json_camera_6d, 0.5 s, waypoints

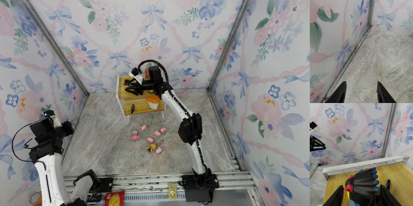R -157 -100 765, -98 4 20, 10 -76 64, 54. L -492 124 703, -34 -22 91, 89 -37 25, 50. Camera 892, -3 -62 -78
{"right": {"position": [-0.157, -0.100, 0.765], "rotation": [-0.183, -0.645, -0.742, 0.097, -0.763, 0.639], "gripper": 0.054}, "left": {"position": [-0.492, 0.124, 0.703], "rotation": [-0.285, -0.903, -0.320, 0.895, -0.371, 0.249], "gripper": 0.050}}

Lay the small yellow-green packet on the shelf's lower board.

{"right": {"position": [-0.157, -0.106, 0.756], "rotation": [-0.161, -0.620, -0.768, 0.096, -0.784, 0.613], "gripper": 0.055}, "left": {"position": [-0.492, 0.124, 0.703], "rotation": [-0.286, -0.903, -0.320, 0.894, -0.372, 0.249], "gripper": 0.050}}
